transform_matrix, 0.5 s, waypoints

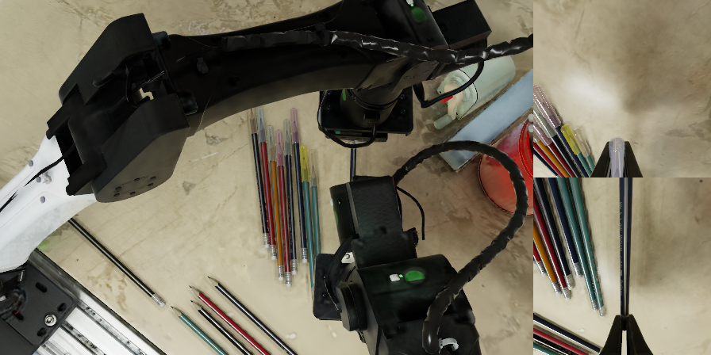R 243 -40 52, 7 8 -99, 56 -83 -2, 6. L 396 64 45, -7 -4 -100, 57 -82 -1, 9. Camera 150 14 756, 19 14 -97, 61 -79 0
right matrix: 0.823 0.564 0.069 0.243 0.560 -0.825 0.076 -0.040 0.100 -0.024 -0.995 0.052; gripper: 0.006
left matrix: 0.820 0.568 -0.067 0.396 0.567 -0.823 -0.038 0.064 -0.077 -0.007 -0.997 0.045; gripper: 0.009

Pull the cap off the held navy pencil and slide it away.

right matrix: 0.384 0.922 0.044 0.158 0.918 -0.387 0.089 0.067 0.099 0.006 -0.995 0.057; gripper: 0.000
left matrix: 0.728 0.681 -0.078 0.394 0.679 -0.732 -0.056 0.229 -0.096 -0.013 -0.995 0.051; gripper: 0.000
